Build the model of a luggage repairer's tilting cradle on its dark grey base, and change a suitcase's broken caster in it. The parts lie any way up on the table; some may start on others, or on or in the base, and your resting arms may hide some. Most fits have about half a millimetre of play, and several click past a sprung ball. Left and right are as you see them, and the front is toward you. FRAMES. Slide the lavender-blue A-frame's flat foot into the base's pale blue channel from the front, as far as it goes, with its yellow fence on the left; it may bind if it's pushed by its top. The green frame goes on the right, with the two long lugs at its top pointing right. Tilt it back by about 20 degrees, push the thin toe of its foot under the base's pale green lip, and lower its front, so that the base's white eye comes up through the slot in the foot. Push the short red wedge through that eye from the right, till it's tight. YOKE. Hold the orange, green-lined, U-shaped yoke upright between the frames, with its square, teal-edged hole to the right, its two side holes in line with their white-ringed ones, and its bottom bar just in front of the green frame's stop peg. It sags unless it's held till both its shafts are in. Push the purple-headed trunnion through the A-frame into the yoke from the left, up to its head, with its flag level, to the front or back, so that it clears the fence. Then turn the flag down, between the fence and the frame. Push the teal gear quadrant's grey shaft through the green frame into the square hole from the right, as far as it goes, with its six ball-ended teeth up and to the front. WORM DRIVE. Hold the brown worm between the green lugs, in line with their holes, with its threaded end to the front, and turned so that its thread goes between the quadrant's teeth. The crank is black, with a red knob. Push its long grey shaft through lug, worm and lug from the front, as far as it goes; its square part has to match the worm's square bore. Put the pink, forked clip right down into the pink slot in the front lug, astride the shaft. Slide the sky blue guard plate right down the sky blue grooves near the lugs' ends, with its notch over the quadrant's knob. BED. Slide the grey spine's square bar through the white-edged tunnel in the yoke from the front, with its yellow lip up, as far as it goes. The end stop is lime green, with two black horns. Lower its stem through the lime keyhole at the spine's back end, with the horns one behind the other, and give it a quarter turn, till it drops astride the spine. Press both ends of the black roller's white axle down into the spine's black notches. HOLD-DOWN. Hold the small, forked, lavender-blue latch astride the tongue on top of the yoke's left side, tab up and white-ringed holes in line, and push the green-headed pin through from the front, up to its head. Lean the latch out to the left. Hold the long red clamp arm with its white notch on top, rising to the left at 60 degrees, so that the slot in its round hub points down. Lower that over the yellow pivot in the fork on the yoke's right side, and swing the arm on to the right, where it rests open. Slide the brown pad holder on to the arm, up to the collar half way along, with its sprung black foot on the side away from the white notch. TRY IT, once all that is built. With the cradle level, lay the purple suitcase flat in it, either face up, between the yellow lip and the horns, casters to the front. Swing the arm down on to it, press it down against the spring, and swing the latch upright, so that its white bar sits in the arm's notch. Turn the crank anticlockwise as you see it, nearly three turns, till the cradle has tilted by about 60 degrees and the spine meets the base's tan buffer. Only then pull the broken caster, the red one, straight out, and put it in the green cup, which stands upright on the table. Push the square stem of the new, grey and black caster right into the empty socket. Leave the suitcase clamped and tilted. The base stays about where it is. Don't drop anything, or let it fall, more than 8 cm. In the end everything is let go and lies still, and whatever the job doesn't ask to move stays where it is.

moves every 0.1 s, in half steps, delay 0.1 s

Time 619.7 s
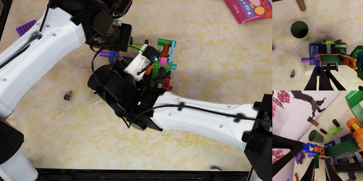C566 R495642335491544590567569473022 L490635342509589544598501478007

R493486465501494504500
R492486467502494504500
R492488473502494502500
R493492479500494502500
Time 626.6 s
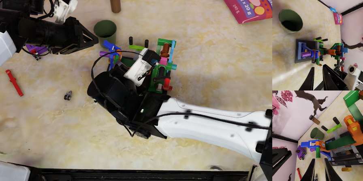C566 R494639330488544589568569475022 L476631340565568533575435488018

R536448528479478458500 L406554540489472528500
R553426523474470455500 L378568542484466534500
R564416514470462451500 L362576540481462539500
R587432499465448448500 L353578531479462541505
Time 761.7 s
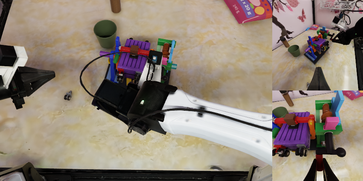C566 R515643314519571568597500474014 L454624312585529545547501412000

R518512498
R516510498
R518508498
R522508497
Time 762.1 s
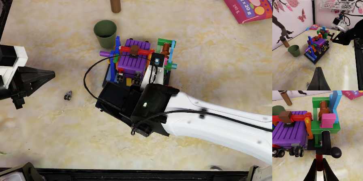C566 R517644314519571568597500474014 L454624312585529545547501412000

R522508497
R524506497
R526504497499498496500
R528504496
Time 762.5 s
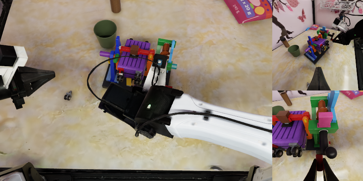C566 R518645314518571569597501474014 L454624312585529545547501412000

R532502496
R533498494
R530498496
R528494496
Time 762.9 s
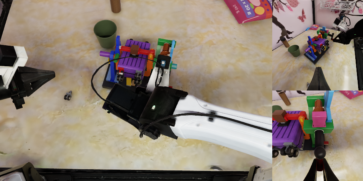C566 R520645313518571568597500474014 L454624312585529545547500412000

R528492496
R528492496
R530488496
R530484496
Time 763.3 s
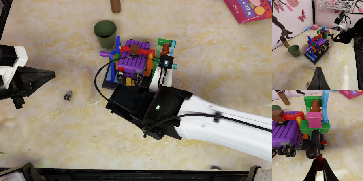C566 R521644313518571568597500474014 L454624312585529545547500412000

R528486496
R526482497
R526480497
R524480497
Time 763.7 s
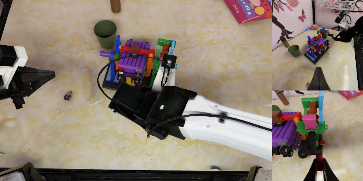C566 R523643313519571567597499474014 L454624312585529545547500412000

R522476497
R520474497504500499500
R516476500
R514472500
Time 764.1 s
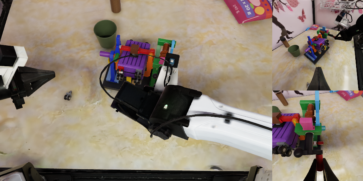C566 R525642312519571567597499474014 L454624312585529545547500412000

R512470500
R510470501
R506466501504498501500
R502464500
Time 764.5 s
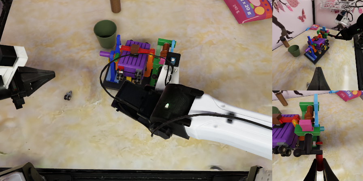C566 R525641312520572567597497474014 L454624312585529545547500412000

R502464500504498503500
R498462500505498505500
R494462503505498505500
R492466503505498507500
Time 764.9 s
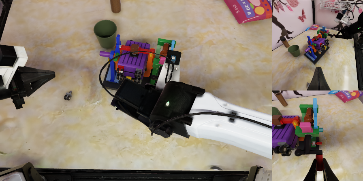C566 R526639312521572567597496474014 L454624312585529545547500412000

R491468505505498507500
R487470506505498507500
R485472506505498507500
R481474507505498507500
